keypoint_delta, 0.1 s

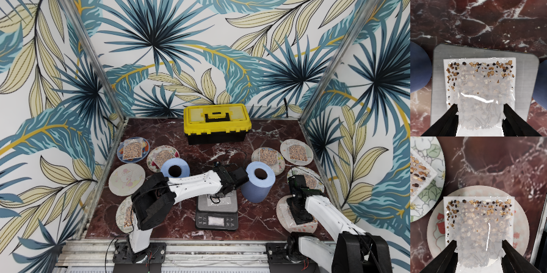R 424 862 245, 34 94 4, 15 -1 -99, 59. L 64 814 333, -5 94 33, 99 1 11, 59. Camera 880, 1 78 62, 100 -1 0

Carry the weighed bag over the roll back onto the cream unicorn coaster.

R498476499498500486496500514 L498473501485500499514500502
